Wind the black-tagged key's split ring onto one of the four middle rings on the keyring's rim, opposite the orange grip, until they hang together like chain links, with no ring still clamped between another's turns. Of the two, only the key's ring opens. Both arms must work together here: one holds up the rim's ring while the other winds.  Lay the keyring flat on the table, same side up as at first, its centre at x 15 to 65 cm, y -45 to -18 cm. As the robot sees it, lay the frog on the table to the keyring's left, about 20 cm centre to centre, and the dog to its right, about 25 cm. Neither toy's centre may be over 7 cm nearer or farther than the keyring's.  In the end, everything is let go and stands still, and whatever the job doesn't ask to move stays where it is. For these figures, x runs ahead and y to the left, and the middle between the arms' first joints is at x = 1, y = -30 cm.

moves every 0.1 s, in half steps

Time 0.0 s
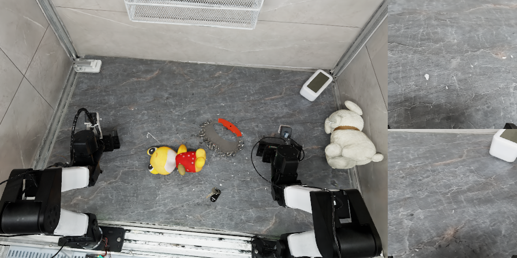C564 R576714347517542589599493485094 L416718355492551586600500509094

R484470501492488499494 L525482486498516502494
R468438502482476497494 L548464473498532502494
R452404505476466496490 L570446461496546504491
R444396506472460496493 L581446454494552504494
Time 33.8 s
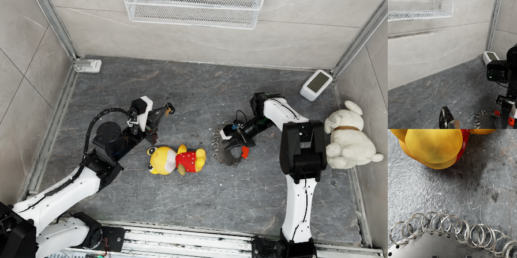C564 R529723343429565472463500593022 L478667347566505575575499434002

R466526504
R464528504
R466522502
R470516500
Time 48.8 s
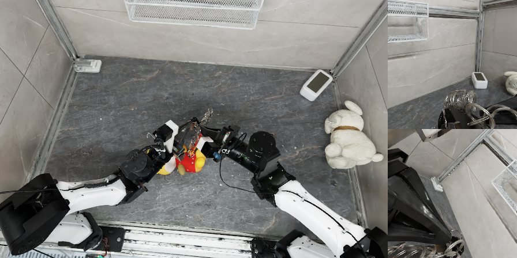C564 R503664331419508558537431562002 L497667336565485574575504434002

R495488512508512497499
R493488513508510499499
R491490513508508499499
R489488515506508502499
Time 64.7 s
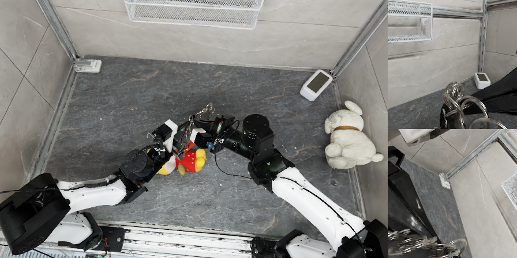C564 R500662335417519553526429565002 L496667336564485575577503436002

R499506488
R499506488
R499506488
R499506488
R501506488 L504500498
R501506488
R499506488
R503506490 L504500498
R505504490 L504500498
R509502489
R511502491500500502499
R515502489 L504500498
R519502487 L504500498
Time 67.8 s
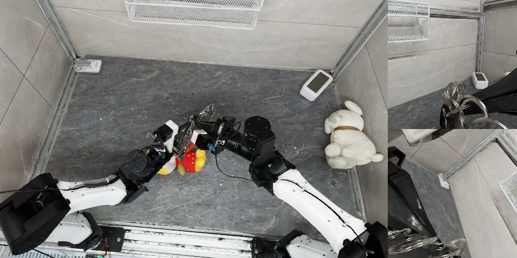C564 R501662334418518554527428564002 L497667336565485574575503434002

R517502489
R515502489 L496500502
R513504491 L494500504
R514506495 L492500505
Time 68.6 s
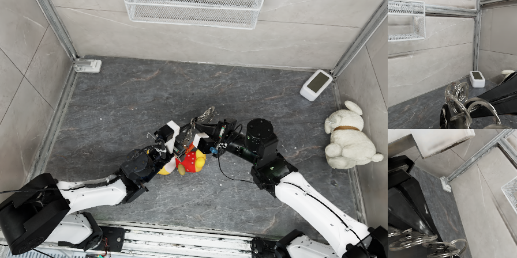C564 R501662332416517551525428565002 L498667335567486573574504433002

R508504503 L492498505
R506504506 L492498505
R504506506 L492498505
R504504504 L494498502
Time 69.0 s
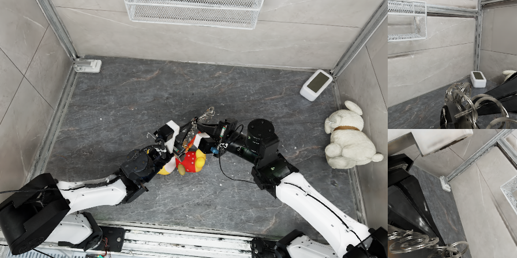C564 R502662332416517552526428565002 L498667336566486574575504434002

R504506504 L496498502
R502504502 L496498500
R502502502
hold
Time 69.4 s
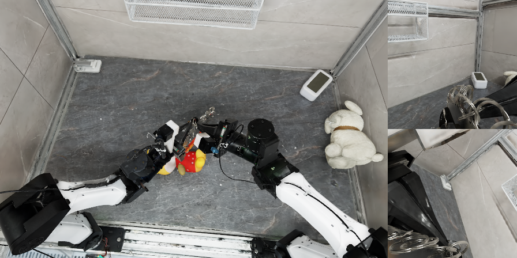C564 R502662332416518552525429565002 L498667336566485574575503434002

hold
hold
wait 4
R494500502
R490500505
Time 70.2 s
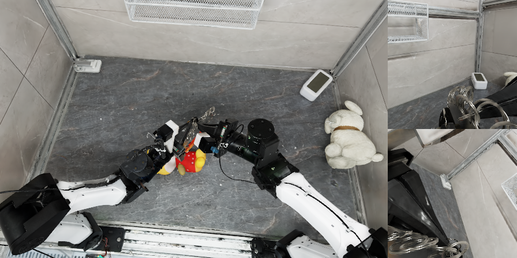C564 R502663332417518552526429565002 L498667336566485574575503434002

R486502507
R487502509
R485502511
R483498509
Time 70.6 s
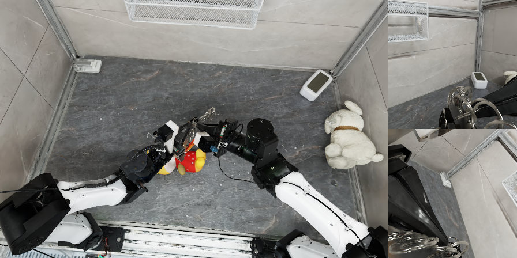C564 R502664333418519553526429566002 L497667336566485574575503434002

R484494507
R484490505
R486488505
R486488505
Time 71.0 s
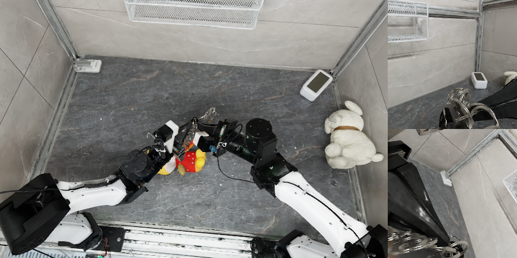C564 R502664333418519554526430566002 L497667336566485574575503434002

R486488505
R488486505
R490484505506498502499
R494486502506498502499
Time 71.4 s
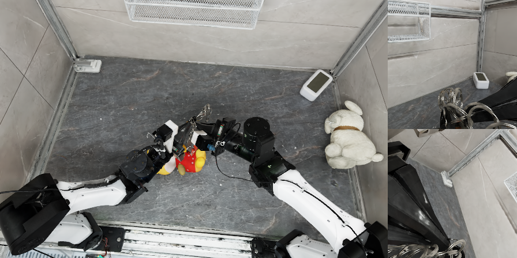C564 R501664334418519553526429566002 L497667336564485575576503435002

R496488500
R498494498
hold
hold
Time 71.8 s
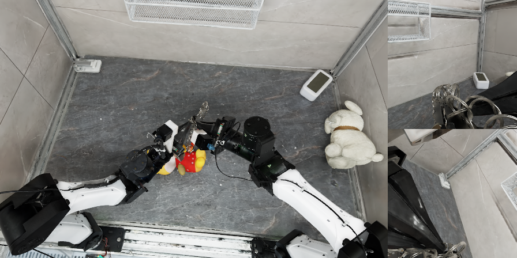C564 R500663334417518553527429565002 L497667336564485575576503435002

hold
hold
hold
hold
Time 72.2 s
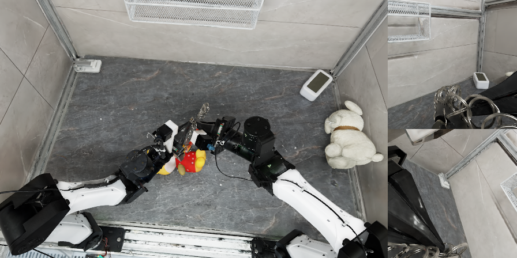C564 R500663334417518553526428564001 L497667336565485575576503435002

hold
hold
hold
hold
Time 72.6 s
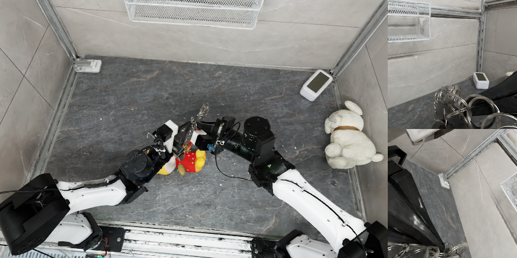C564 R500663334417518554526428564001 L497667336565485575576503435002

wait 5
R498502500
R496502498
R496502498
R496502500
R496502498
R496502498
R496502500
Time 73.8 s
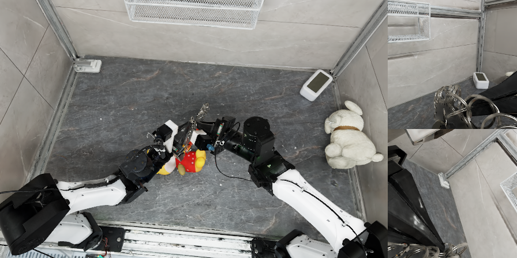C564 R500663334418518554526428564001 L497667336565485575576503435002

R496502498
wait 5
R502502498
R504500496
R508500495
R510498495
R515498491
R519498489
R523498486
R527498486
R525500486
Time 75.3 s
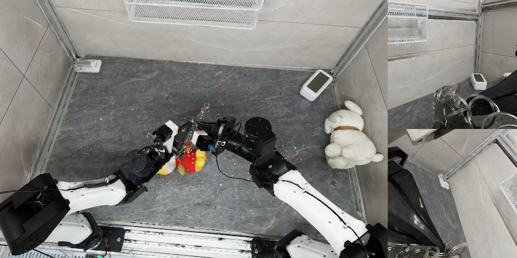C564 R501662333417517553526428564001 L498667335566484573575504433002

R521502491 L498504504
R522510495 L495504508
R524514502496506498499 L493504511498494500498
R524514504496508498499 L491502511498494500498
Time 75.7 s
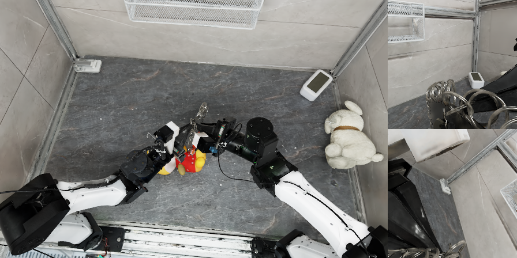C564 R500661332415516550525428565001 L498667335567485572574504432002

R524514504496508498499 L491500511
R520510503498506498499 L493500509
R516506505498506498499 L496498504
R513506507498506498499 L496496504
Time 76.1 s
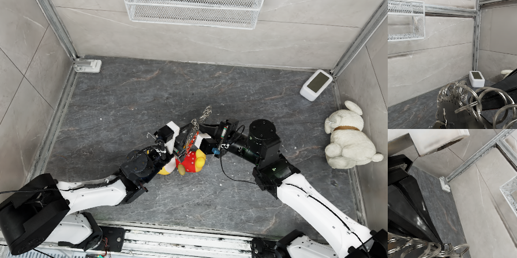C564 R502661331416516552526428564001 L498668335567486573574504433002

R506508504 L496496504
R504508504 L498496502
R504506504 L498496502
R502502504 L498496502
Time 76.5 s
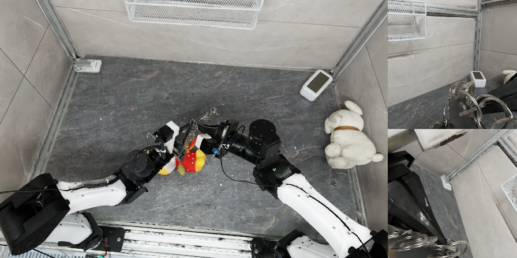C564 R503662331416517552525428565001 L498668335566486573575504433002

L498496502
L500496502
L500496500
hold
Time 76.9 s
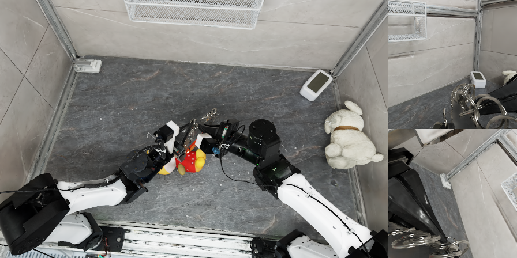C564 R503663332417518553526428565001 L498667335566485573575504433002

hold
hold
hold
hold
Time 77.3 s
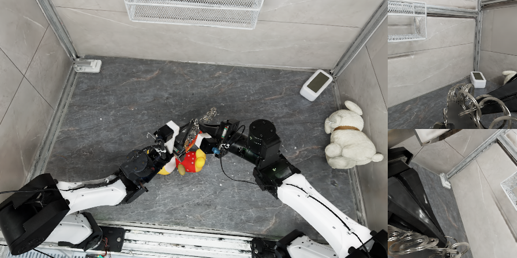C564 R503663332417518553526428565001 L498667335566485573575504433002

hold
hold
hold
hold
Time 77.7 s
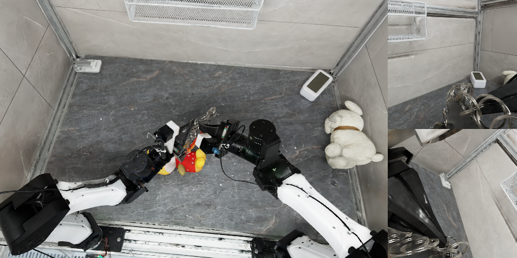C564 R503663332417518553526428565001 L498667335566485573575504433002

hold
hold
hold
hold
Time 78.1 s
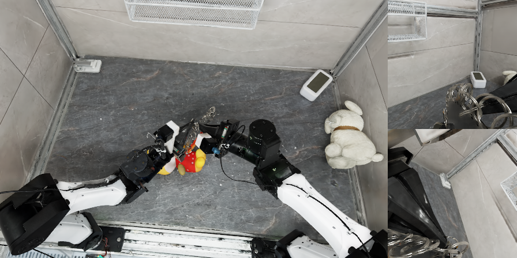C564 R503663332417518553526428565001 L498667335566485573575504434002

hold
hold
hold
hold
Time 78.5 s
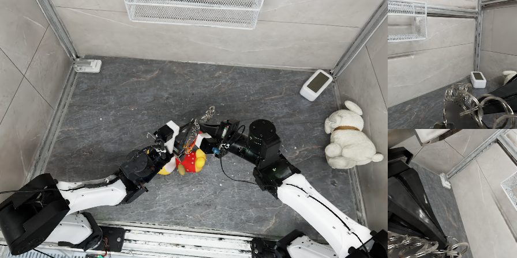C564 R503663332417518553526428565001 L498667335566485573575504434002

hold
hold
hold
hold
hold
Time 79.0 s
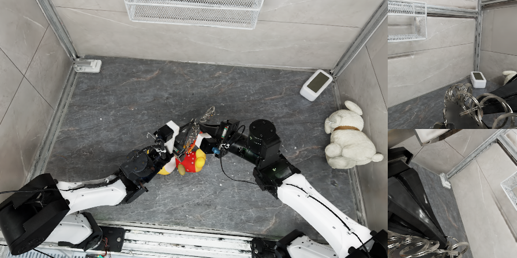C564 R503663332417518553526428565001 L498667335566485573575504434002

hold
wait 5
R498502500505500508499 L500500500505500508498
R496504502509502513499 L500500500507500514498
R494506502511502519499 L500500500511500519498
